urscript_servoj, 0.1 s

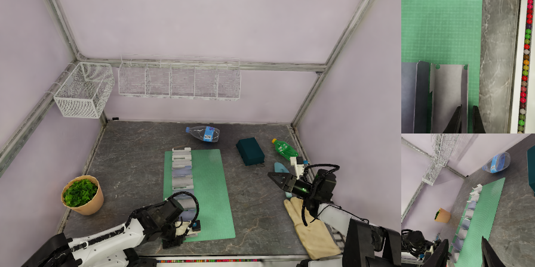R joints -11 84 32 27 -69 34, 337 -210 177, 50 85 -15, 41 -38 -83, 40. L joints -44 59 19 -25 15 31, 117 125 31, 9 -48 -87, -98 -19 0, 11. Camera -95 85 881, 66 1 -75, 7 -100 6
servoj([-0.1933, 1.4707, 0.5617, 0.4785, -1.2086, 0.5933]) # right
rq_move(144) # right
servoj([-0.7602, 1.0228, 0.3305, -0.4352, 0.2705, 0.5465]) # left
rq_move(226) # left

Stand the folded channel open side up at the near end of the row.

rq_move(145) # right
servoj([-0.7571, 1.0285, 0.3064, -0.4058, 0.2715, 0.5496]) # left
rq_move(172) # left
